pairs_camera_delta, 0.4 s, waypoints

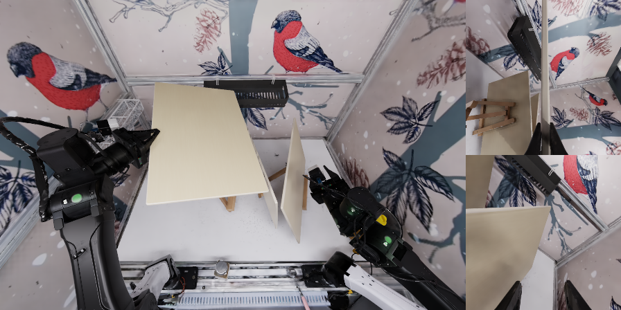R 293 60 565, -5 -67 74, 75 -51 -42, 45. L -218 -58 464, 53 -58 62, 26 -58 -77, 8. Camera 797, -1 -64 -77

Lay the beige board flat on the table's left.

R: position x=-22 y=-21 z=-94 rotation rx=-2.1 ry=+8.5 rz=-21.8 grip=-1 | L: position x=+36 y=-1 z=+36 rotation rx=-4.7 ry=+12.9 rz=-7.0 grip=-8
